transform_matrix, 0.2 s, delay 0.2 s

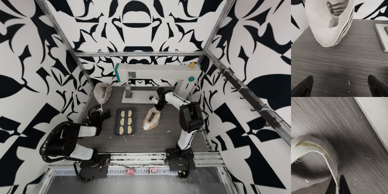R 357 -191 76, 10 17 -98, 73 -68 -4, 5. L 374 312 69, 91 11 -40, 10 -99 -3, 90. Camera -71 -41 802, 62 -5 -78, -7 -100 1
right matrix: 0.674 0.732 0.100 0.357 0.713 -0.680 0.172 -0.191 0.194 -0.045 -0.980 0.076; gripper: 0.005
left matrix: 0.405 0.103 0.908 0.374 0.012 -0.994 0.107 0.312 0.914 -0.032 -0.404 0.069; gripper: 0.090

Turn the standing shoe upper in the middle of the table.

right matrix: 0.899 0.388 0.204 0.336 0.376 -0.922 0.092 -0.225 0.224 -0.006 -0.975 0.088; gripper: 0.000
